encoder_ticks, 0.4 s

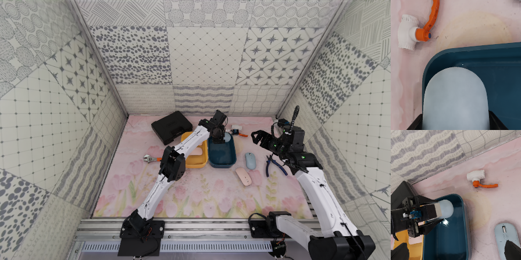R joints 2 62 61 -33 -11 27, 340 -257 273, 81 22 -55, -8 -88 -47, 93. L joints -40 146 143 -52 7 56, 467 -109 111, 35 -46 -81, -91 2 -41, 59. Camera -109 63 883, 63 -1 -78, 0 -100 1
2071,2748,2747,1670,1920,2353,93,1595,3712,3674,1456,2125,2681,59

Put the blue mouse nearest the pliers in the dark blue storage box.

2071,2748,2747,1670,1920,2353,93,1614,3812,3752,1465,2134,2697,54
